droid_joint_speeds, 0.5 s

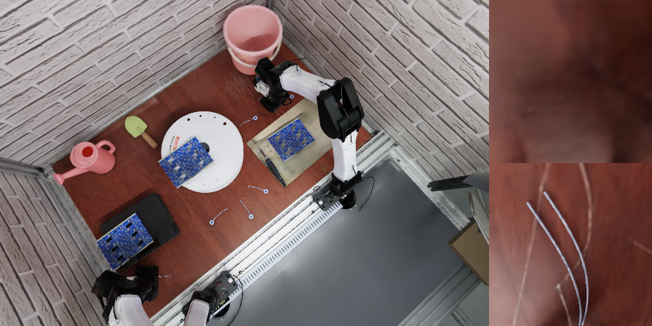R joints -3 125 92 -56 0 -5, 413 -328 13, 0 0 -100, 4 -100 0, 21. L joints 34 85 39 -44 0 -22, 177 422 13, 0 0 -100, 83 -56 0, 37. Camera 145 41 918, 17 -14 -98, -63 -78 0

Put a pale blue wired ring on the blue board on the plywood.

[0.00, -0.03, 0.03, -0.05, -0.01, 0.00, 0.88, 0.00, 0.00, -0.02, 0.02, 0.00, 0.00, 0.59]
